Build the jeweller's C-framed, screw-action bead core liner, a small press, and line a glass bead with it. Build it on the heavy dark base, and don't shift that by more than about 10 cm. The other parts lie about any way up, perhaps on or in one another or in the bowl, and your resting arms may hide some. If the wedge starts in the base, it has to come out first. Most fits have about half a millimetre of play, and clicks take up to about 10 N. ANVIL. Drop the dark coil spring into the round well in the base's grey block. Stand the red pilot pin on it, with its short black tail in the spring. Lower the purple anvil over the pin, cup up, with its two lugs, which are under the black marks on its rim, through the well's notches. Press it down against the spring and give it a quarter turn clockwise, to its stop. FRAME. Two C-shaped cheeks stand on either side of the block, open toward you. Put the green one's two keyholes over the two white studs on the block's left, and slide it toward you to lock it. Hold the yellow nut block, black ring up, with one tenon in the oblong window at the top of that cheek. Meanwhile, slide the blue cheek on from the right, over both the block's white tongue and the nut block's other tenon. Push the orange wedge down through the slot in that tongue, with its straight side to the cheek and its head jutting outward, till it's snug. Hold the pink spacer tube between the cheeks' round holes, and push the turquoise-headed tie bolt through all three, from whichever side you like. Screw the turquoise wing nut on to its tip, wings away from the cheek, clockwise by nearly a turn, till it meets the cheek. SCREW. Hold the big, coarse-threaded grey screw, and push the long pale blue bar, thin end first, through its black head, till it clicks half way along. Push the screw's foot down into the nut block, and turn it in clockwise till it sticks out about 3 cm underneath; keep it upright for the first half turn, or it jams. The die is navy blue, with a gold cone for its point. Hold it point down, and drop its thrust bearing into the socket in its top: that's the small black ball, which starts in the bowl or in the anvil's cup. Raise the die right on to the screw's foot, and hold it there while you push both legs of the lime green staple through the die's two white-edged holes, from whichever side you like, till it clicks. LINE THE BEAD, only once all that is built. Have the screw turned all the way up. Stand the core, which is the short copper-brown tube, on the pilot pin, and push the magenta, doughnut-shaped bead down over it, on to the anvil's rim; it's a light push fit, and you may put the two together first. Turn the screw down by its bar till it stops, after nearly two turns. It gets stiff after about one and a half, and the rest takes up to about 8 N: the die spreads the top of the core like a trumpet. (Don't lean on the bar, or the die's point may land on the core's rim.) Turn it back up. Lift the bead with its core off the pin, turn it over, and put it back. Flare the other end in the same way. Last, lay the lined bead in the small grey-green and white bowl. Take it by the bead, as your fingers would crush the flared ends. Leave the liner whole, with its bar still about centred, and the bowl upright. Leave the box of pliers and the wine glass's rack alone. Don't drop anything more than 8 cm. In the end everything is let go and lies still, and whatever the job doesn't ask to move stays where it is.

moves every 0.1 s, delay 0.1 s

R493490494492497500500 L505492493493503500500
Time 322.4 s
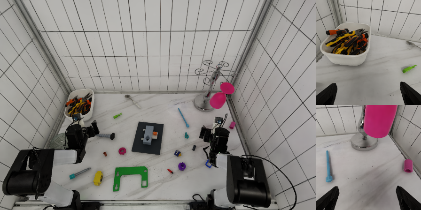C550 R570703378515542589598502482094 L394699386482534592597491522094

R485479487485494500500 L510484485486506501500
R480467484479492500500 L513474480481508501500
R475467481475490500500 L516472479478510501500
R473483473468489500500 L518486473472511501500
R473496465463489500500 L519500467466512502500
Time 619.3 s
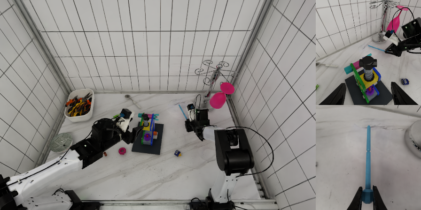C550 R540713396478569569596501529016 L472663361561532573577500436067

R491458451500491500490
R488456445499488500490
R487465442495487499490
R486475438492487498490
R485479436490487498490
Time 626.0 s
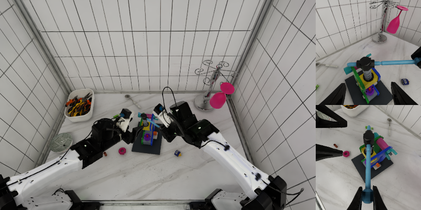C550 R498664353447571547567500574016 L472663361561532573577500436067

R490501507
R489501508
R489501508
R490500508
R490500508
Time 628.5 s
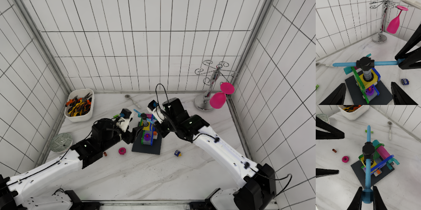C550 R492665359447570547567501574016 L472663361561532573577500436067

R503503498502500502490 L472511501492499506460
R504505497502500503490 L462517500489499509475
R504505497502500502524 L460522498487500511500
R504504497501500501524 L461525495485502511500
R504504497500500501520 L461525495485503511500
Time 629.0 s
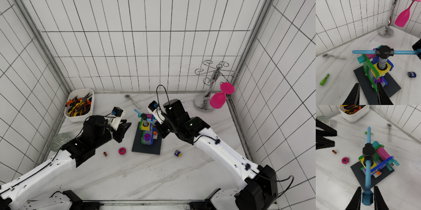C550 R492665359445567550567500574029 L459666363555541573580500440024

R507509493497500499500 L473517494488504508500
R510512491496500497500 L475513493489504508500
R511513491495500496500 L472513493488504508500
R511511491495501497500 L463514495487503509500
R509507493497501497500 L472512495489503507500
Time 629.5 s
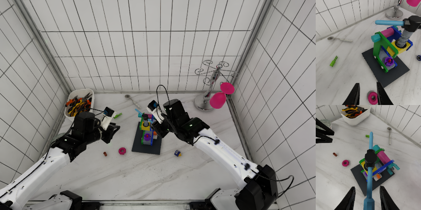C550 R491665359444566550566501575039 L444673363548557567581500442024

R509495491498500498500 L474515493488504507500
R510485491 L472519493486504508500
R511476491499501499500 L463520495485503509500
R508474495 L473516494487503507500
R496472503499501497460 L474516492487504506500
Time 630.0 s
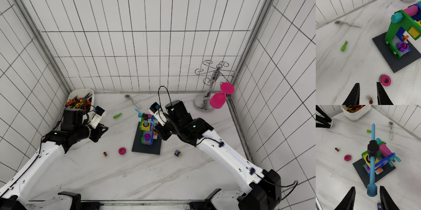C550 R494663355445569547566502575039 L429678364540569560583501444024

R484474509495501494460 L472517492486504506500
R475474516493502492484 L463518494485503507500
R480489511493502492500 L474515493487504505500
R480502510491503490500 L475515491487504505500
R477508512489504488500 L472515491486504505500
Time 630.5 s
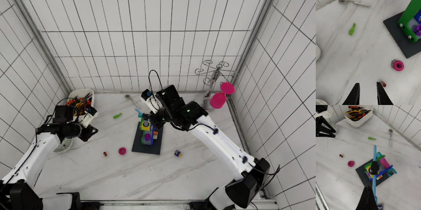C550 R487651359447572545566502575000 L416684364533580551584501445024

R466505518489504487500 L464516494485502506500
R475509513491504489500 L473514493487503505500
R479517510490504488500 L473515491487503505500
R481521510489504487500 L468516490486502506500
R471520516490504487500 L460518493484501508500
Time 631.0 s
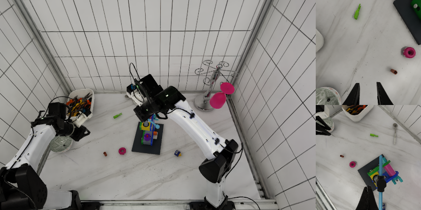C550 R474650365455581538567502574000 L404689364527587541583500445024

R480525510491503487500 L470515492486501506500
R492539501490503487500 L470515491485502506500
R503545494488503485500 L467515489485501507500
R497539501492503489500 L459517491483500508500
R493531504495502492500 L469516489485500506500
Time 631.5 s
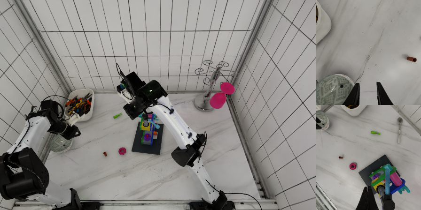C550 R465657370463587532568502573000 L389694365518594530584501446024

R494532505497502494500 L470516489485501505500
R497530506498502496500 L467516488484501506500
R499531506499502497500 L460517490483500507500
R498521506 L469515489485500505500
R493492520509503507500 L471517487485500505500
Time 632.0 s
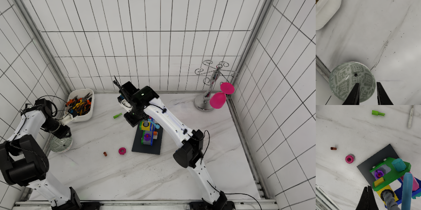C550 R466673368474594522569502573000 L374699366508598519585503448024

R496481525511504508500 L473518487485500504500
R502484523508505506500 L471519488485500504500
R506490520506505504500 L475518488485500503500
R508493519505505502500 L485518487488500501500
R507494517504505502500 L493518488490500500500
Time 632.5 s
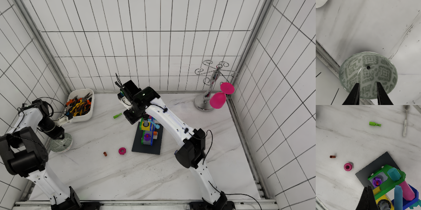C550 R464672373469591528570502571000 L363705365500600508586504448024

R506492515504504502500 L498518488492500499500
R505493514504504502500 L500520489492500498500
R505493514504504502500 L501521488492500497500
R505493514504504502500 L501521488492500497500
R505494513503504501500 L502520487492500497500
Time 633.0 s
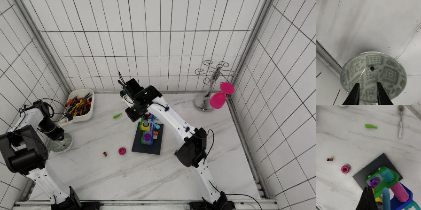C550 R466671376468590531572502570000 L361709365498600507585505448024

R505495513503504501500 L502520487492500497500
R504495512503504501500 L502518487493500497500
R504498510502503500500 L502516487493500497500
R503498509502503500500 L502513487493500497500
R502498508503503500500 L502511487493500497500
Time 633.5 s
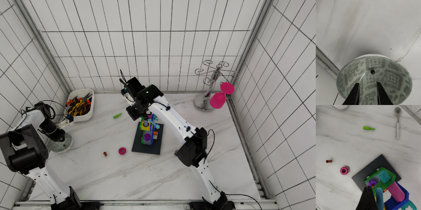C550 R466670378467589532573502569000 L361712365498600507585505448024

R502498508502503500500 L503511487492500497500
R502499508502503500500 L504509487493500497500
R502499507 L504506489494500497500
R502501506 L503502493497500498500
R501502504 L501500496
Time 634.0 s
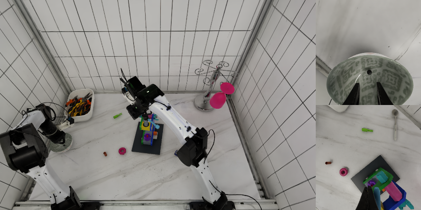C550 R467669379467588534574501567000 L361714363500600501585501448024

R500503503
R500505502
R499505501
R499505501
R499503500
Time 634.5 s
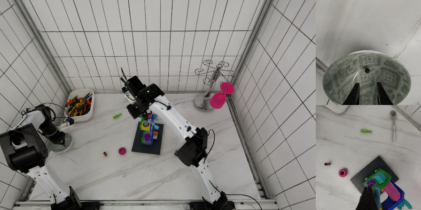C550 R467669380468588535575501567000 L361714362500600500585500448024

R500502500
hold
R502500501
R505500503
R506500504500501500500
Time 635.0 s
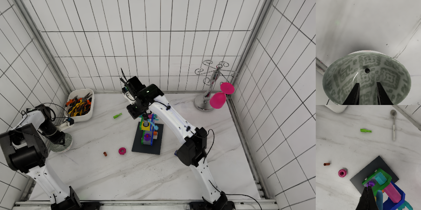C550 R467670380468588535575501566000 L361714362500600500585500448024

R507501505
R507501504500501500500
R506501503
R507501502499501499500
R508500501
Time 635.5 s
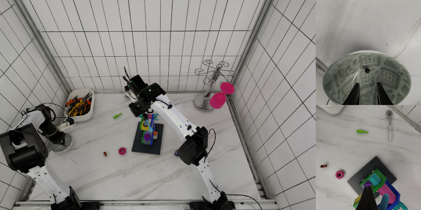C550 R469670383469588536577501564000 L361714362500600500585500448024

R508500500499501499500
R509501500
R510501500499501499500
R510501499
R511498498499501499500
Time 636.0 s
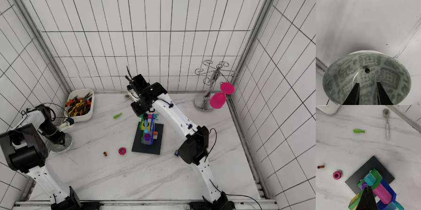C550 R472671385470588536578501563000 L361714362501600500585500448024

R511496497499501499500
R511494497
R510494496
R509495495
R507494493
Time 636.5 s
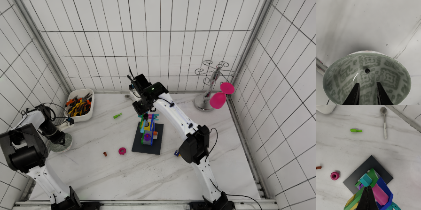C550 R473672387471588537579501561000 L361714362501600500585500448024

R506494493
R506493493
R506493492
R505493493
R504493494
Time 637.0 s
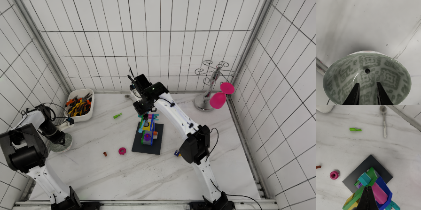C550 R474672386471589536579501561000 L361714362501600501585500448024

R502495496
R501496498
R499498499
hold
hold
